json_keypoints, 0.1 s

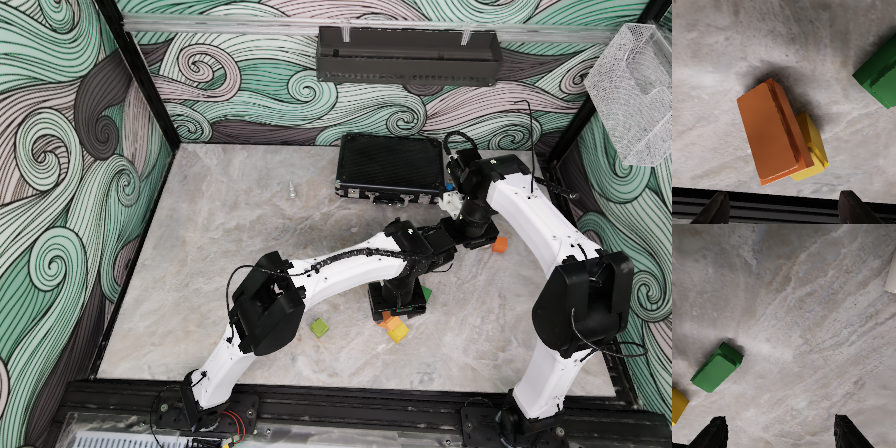R 335 -204 136, -1 0 -100, 31 -95 0, 60. L 193 -67 86, -16 -4 -99, 19 -98 1, 59. Camera -101 34 873, 55 4 -83, 5 -100 -1
{"right": {"points": [336.6, -204.2, 255.6, 322.5, -166.6, 135.7, 347.5, -242.4, 135.6]}, "left": {"points": [211.4, -61.4, 204.2, 200.3, -105.6, 86.4, 184.9, -27.8, 85.3]}}

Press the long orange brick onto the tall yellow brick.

{"right": {"points": [336.8, -204.1, 255.9, 322.7, -166.3, 136.0, 347.8, -242.5, 135.9]}, "left": {"points": [225.2, -37.8, 217.6, 186.3, -94.9, 111.7, 208.7, -20.6, 93.4]}}
